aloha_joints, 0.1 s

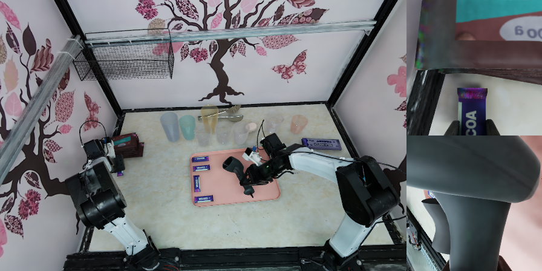R joints 28 103 61 -33 -42 14, 262 -41 73, -13 69 -71, 27 -67 -69, 34. L joints 32 102 57 -12 11 16, 364 513 51, 54 15 -83, 26 -97 -1, 23. Camera -120 76 886, 60 5 -79, 2 -100 -5
[0.558, 1.780, 0.990, -0.209, 0.187, 0.275, 0.25, 0.485, 1.793, 1.069, -0.581, -0.730, 0.248, 0.37]

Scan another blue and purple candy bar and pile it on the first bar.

[0.565, 1.809, 0.973, -0.181, 0.208, 0.291, 0.13, 0.485, 1.793, 1.069, -0.581, -0.730, 0.248, 0.00]
